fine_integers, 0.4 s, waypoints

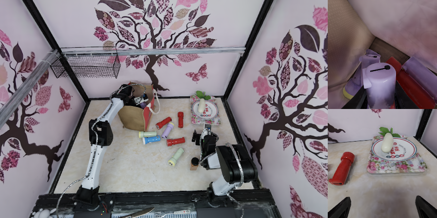R 360 -307 89, 94 -9 -34, -10 -99 -3, 93. L 587 109 89, 39 -43 -82, -90 -37 -23, 36. Camera -128 -59 913, 64 0 -77, -2 -100 -1
35997,-30652,8881,25357,-1628,17905,9340,58733,10891,8941,23351,-16763,8932,3593

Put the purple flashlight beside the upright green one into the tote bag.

35996,-30660,8883,25351,-1634,17903,9340,59053,10432,9626,22829,-16851,9429,0
